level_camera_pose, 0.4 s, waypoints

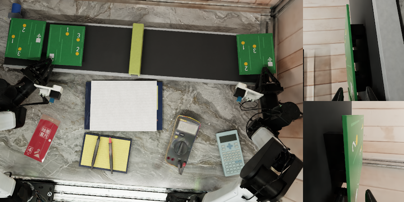R 388 908 206, -5 18 98, 1 -98 18, 26. L -379 910 240, 62 18 77, -11 98 -15, 27. Camera 981, -1 99 11, 100 1 0
R597727301495518598501402518026 L405727310562518577489598485027

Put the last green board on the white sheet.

R597728303497519598501402519026 L401719300558520579496598479028
